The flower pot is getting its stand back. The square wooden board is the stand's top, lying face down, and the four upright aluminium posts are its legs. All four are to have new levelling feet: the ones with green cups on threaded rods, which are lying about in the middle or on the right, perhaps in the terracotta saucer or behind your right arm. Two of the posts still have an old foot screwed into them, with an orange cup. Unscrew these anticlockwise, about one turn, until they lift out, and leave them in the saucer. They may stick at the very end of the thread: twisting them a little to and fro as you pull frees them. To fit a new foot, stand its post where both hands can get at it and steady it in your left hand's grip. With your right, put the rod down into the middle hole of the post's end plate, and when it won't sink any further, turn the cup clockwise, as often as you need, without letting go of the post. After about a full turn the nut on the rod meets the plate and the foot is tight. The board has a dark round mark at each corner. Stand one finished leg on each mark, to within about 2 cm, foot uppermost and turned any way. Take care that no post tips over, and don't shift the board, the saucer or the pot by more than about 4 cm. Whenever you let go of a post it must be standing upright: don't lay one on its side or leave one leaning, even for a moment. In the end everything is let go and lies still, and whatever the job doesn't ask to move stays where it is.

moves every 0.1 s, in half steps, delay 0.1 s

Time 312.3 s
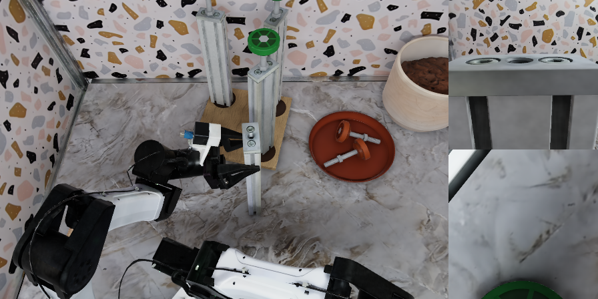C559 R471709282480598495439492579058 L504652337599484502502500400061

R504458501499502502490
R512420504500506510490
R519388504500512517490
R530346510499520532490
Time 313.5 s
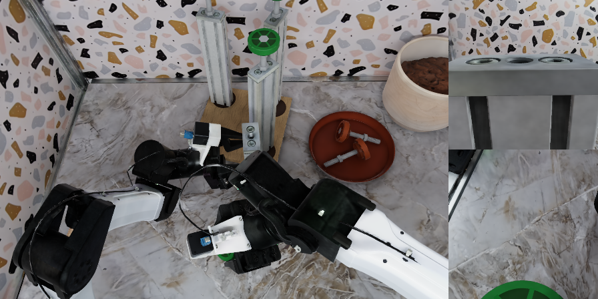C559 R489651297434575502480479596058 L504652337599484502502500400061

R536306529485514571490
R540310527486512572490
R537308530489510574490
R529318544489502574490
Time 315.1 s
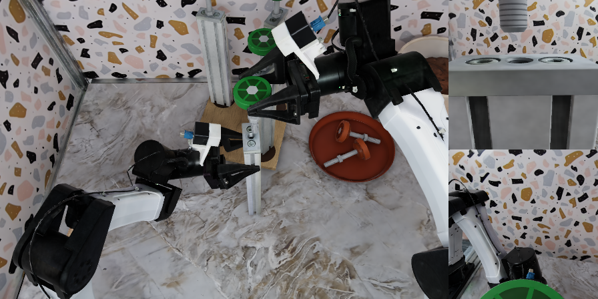C559 R500609337402508483483502598058 L504652337599484502502500400061

R495506496504490505490
R495504496501492506490
R495504496501492506490
R495504496501492506490
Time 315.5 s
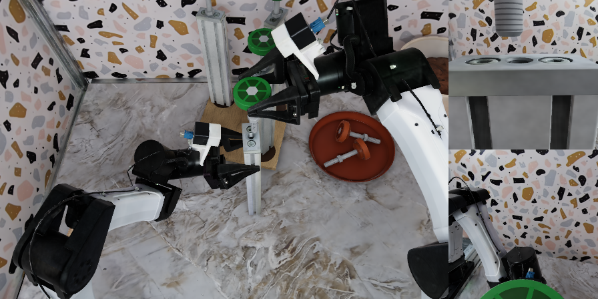C559 R500609338402508482482501598058 L504652337599484502502500400061

R496504495501492506490
R496500492504490505490
R496496492504490505490
R496496492504492505490
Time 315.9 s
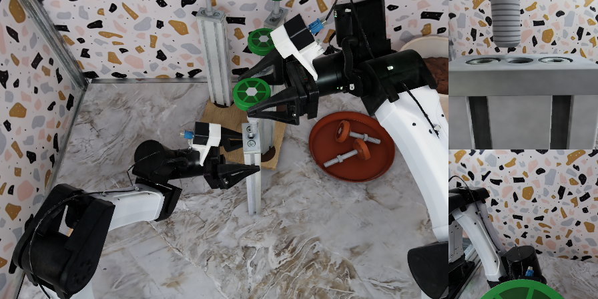C559 R499609337402507481481501598058 L504652337599484502502500400061

R498500496502494504490
R498506499
R499508504
R499506504
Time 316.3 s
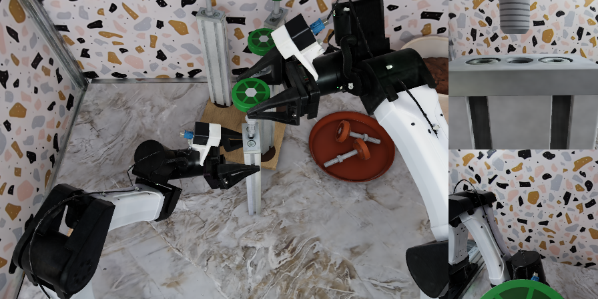C559 R499609336403505478478500598058 L504652337599484502502500400061

R499504504
R499504504
R499506504
R500504503
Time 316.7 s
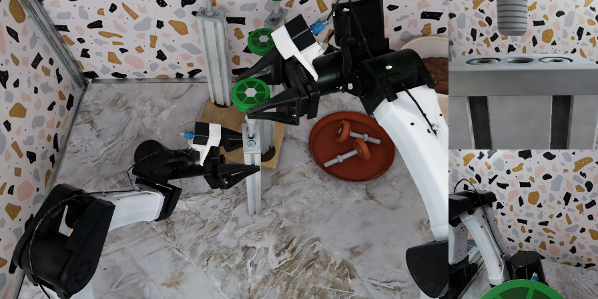C559 R499609337403505478478499598058 L504652337599484502502500400061

R500504503
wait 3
R498500499
R497498498
R495500496
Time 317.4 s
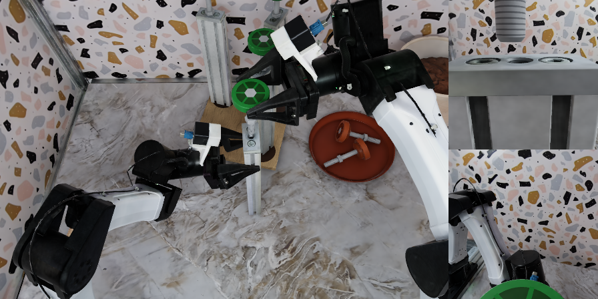C559 R499610337403505478478500598058 L504652337599484502502500400061

R496498495
R498498493
R500494490
R500496490
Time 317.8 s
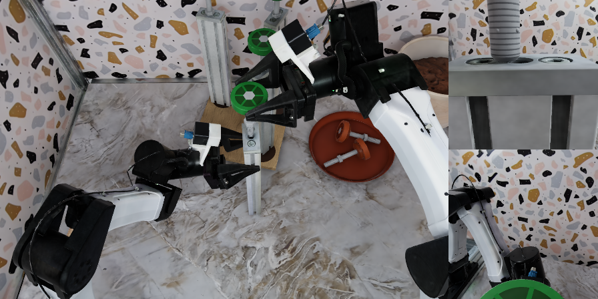C559 R498612338403505477477501597058 L504652337599484502502500400061

R501498488
R500506490
R500514493
R499522494495504496490
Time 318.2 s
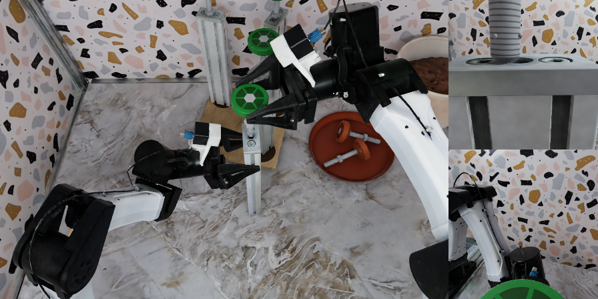C559 R499612337403504477477496597058 L504652337599484502502500400061

R498530499494504495490
R496540502489504494490
R496548505486506492490
R494552508483506490490
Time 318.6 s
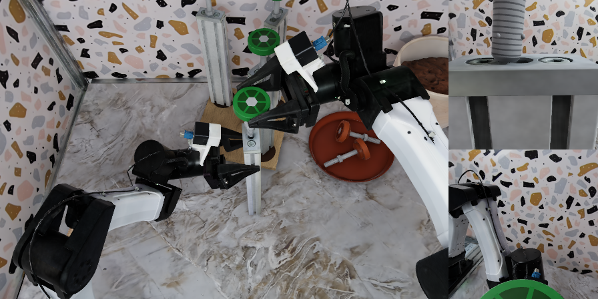C559 R499613335403503475475489596058 L504652337599484502502500400061

R493554512478508489490
R492554514477508488490
R491554516475510486490
R490554517472510487490
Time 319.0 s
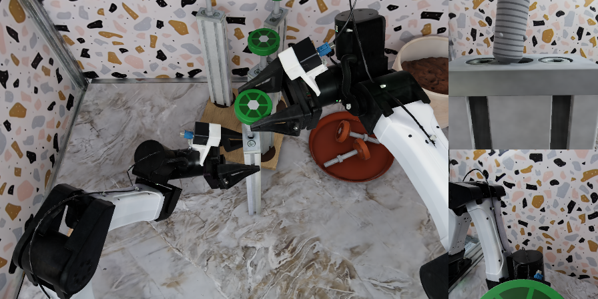C559 R500613334403502474474485595058 L504652337599484502502500400061

R490554517471510486490
R488552519471510486490
R488552519469510484490
R490552520469510484490
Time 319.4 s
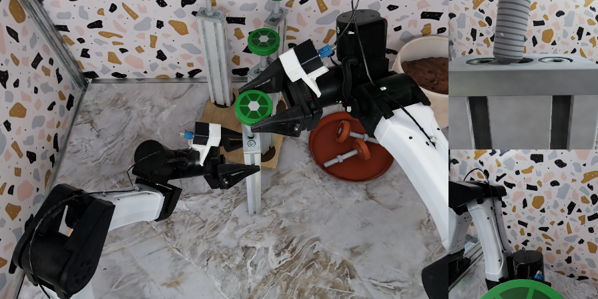C559 R500613334403502474474484595058 L504652337599484502502500400061

R488552519469510484490
R490552520469510484490
R490552520469510484490
R490552520469510484490
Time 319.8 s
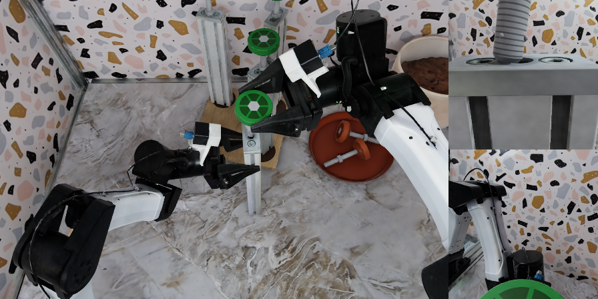C559 R500613334403502474474484595058 L504652337599484502502500400061

R490552520469510484490
R490552520469510484490
R500500500500500500490
hold
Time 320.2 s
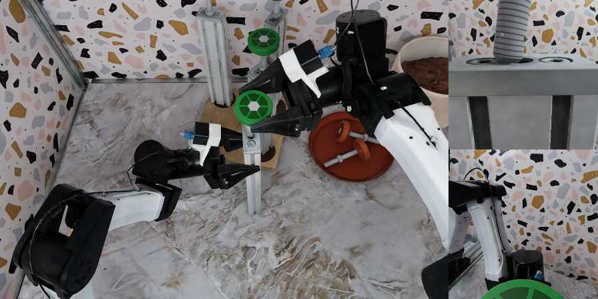C559 R500613333403502474474483595058 L504652337599484502502500400061

hold
R498504503
R498504503
R498504503
R498504503
R499504504
R498504503
R499502502
R500504503
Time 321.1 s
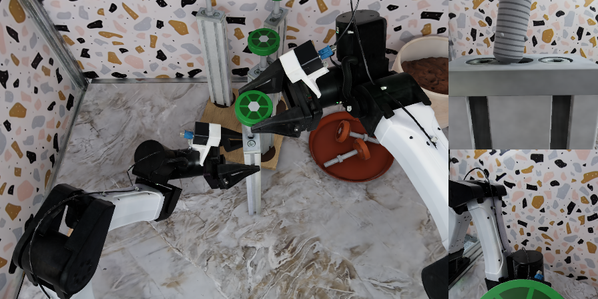C559 R500613333403502474474483595058 L504652337599484502502500400061

R499504502
hold
hold
hold
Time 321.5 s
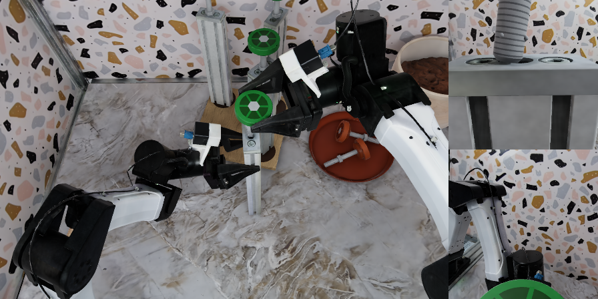C559 R500613334403502474474484595058 L504652337599484502502500400061

hold
hold
hold
hold
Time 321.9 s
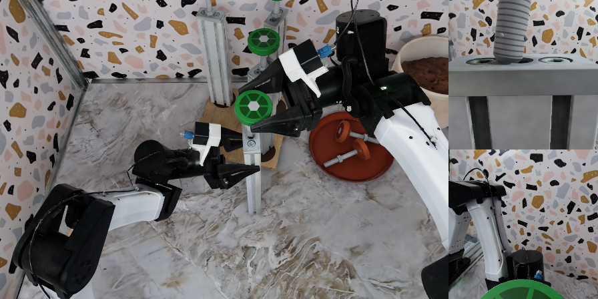C559 R500613334403502474474484595058 L504652337599484502502500400061

R499496502497500498490
R499488502494502498490
R498478506489502494490
R497470508483504492490
R496468509476506489490
R496466505477508488490
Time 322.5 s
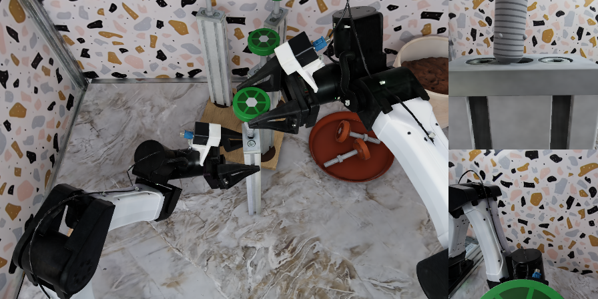C559 R499613336403504477477495597058 L504652337599484502502500400061

R500466500488506493490
R502470494
R506474489506498502490
R507472488511498506490
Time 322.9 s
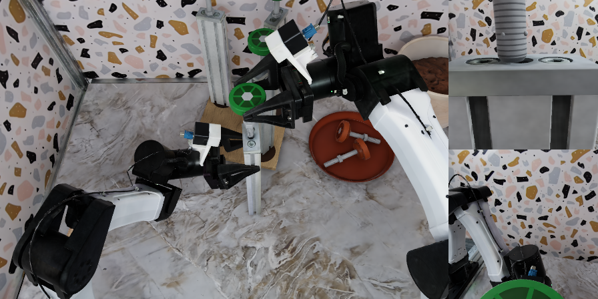C559 R498613337402507480480507598058 L504652336599484502502500400061

R506470489515496506490
R507466488517496508490
R508458486518496509490
R508458486518496509490
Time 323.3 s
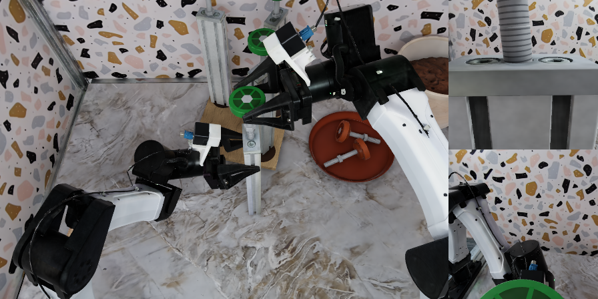C559 R498614338402508480481509598058 L504652336599484501501500400061

R508458486518496509490
R508458486518496509490
R508462486517496508490
R507470488514496508490
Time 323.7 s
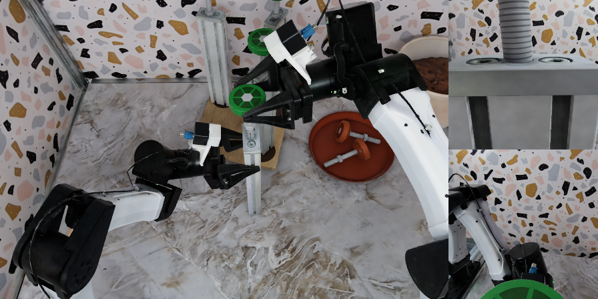C559 R498612337402507480480505598058 L504652337599484502502500400061

R504480491511496506490
R503490492505496504490
R503492492
R502494494
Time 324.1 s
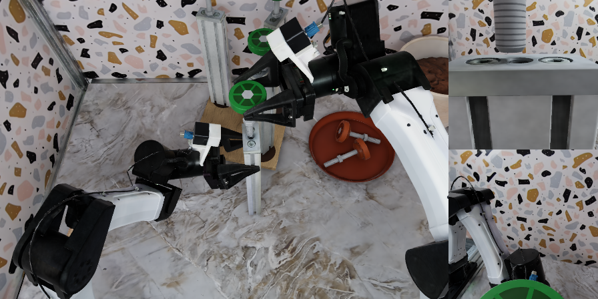C559 R498610336403506478478499598058 L504652337599484502502500400061

R501498496
hold
hold
hold
